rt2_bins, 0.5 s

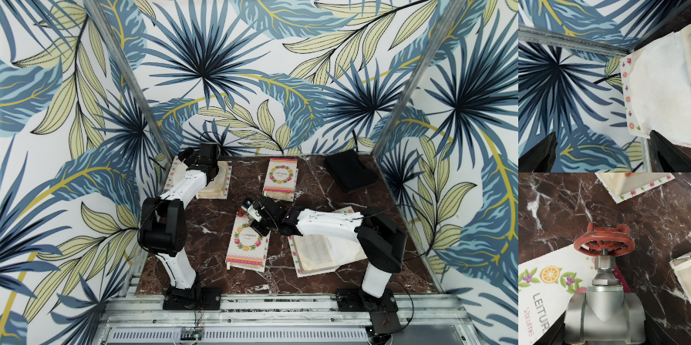R 268 78 98, 46 46 -76, 82 -56 15, 58. L 478 372 220, 59 71 -39, -8 -43 -90, 90. Camera -140 45 879, 64 3 -77, 1 -100 -3

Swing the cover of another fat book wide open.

0 150 85 132 129 132 103 208 95 93 121 112 124 117 6
